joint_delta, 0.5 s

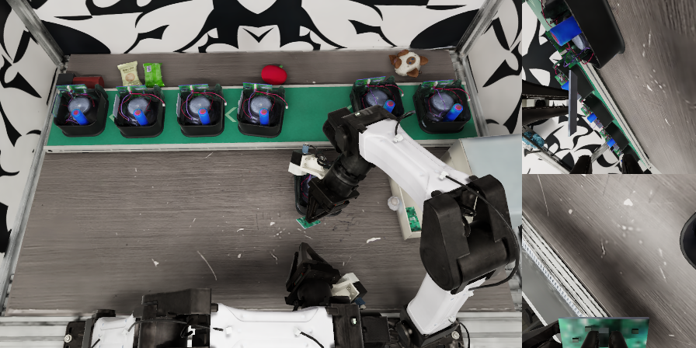R joints 22 106 78 -77 -36 -17, 227 -110 115, -42 47 -78, 40 -67 -62, 5. L joints -89 129 100 -74 -60 15, 151 -86 116, 87 13 -48, -48 43 -76, 20. Camera -17 -20 881, 41 2 -91, -1 -100 -2

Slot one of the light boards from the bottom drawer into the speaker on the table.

R500500500500500499495 L527513566489485547505
